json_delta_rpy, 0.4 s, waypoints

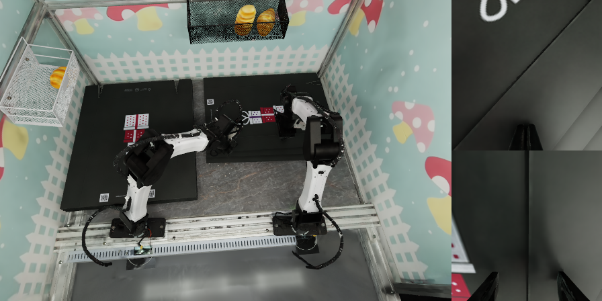R 403 -281 27, 5 2 -100, -100 -7 -5, 55. L 345 -48 28, 36 -37 -86, -71 -70 1, 0. Camera -166 -7 965, 46 -2 -89, -2 -100 1

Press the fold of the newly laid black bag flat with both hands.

{"right": {"position": {"x": 0.3, "y": 2.2, "z": 53.5}, "rotation": {"roll": 0.1, "pitch": -0.2, "yaw": 0.2}, "grip": 0.60}, "left": {"position": {"x": -2.9, "y": 2.4, "z": 1.4}, "rotation": {"roll": 0.8, "pitch": 0.9, "yaw": 0.0}}}
